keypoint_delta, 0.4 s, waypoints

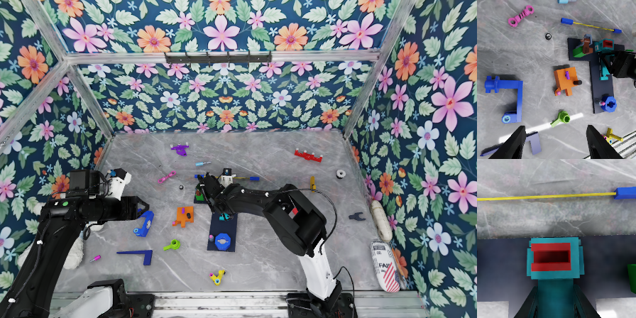R -56 846 475, 2 83 56, 100 3 -7, 34. L -324 699 364, 39 80 45, 92 -37 -14, 61. Camera 883, -1 78 62, 100 1 0

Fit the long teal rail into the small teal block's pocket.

R502500498507501497485499502 L500500500504499500496502501
